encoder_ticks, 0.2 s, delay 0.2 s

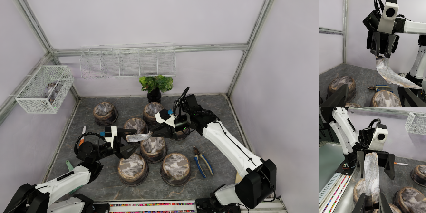R joints 26 80 77 -42 -68 -46, 222 -25 321, -16 95 -25, 98 18 5, 22. L joints -26 66 21 63 48 -18, 223 57 280, 24 -95 21, -97 -22 10, 75. Camera -135 -46 893, 66 -1 -76, -5 -100 -2
2343,2959,2922,1576,1274,1529,22,1751,2802,2285,2766,2596,1839,75

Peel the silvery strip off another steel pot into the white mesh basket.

2342,2964,2930,1565,1277,1515,11,1743,2783,2303,2806,2577,1845,76
